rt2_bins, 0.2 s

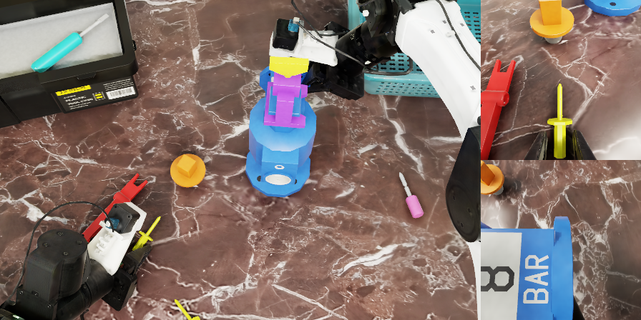R 468 -93 97, 4 56 -83, 100 -9 -2, 9. L 243 163 16, 62 -45 -64, -59 -81 -1, 26. Camera 7 -2 857, 41 1 -91, 0 -100 -1

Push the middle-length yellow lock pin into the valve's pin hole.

0 128 128 128 128 128 128 255 128 128 128 128 128 128 194
